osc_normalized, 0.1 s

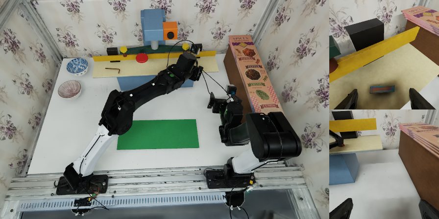R 357 -314 117, 97 -9 -21, -10 -99 -4, 90. L 503 -190 167, 77 -46 -43, -52 -86 0, 69. Camera -145 -25 840, 52 -2 -86, -4 -100 0

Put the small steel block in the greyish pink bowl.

[0.000, 0.000, 0.000, 0.000, 0.000, 0.000, -1.00, 0.011, -0.007, -0.041, 0.003, 0.005, 0.002, -0.50]
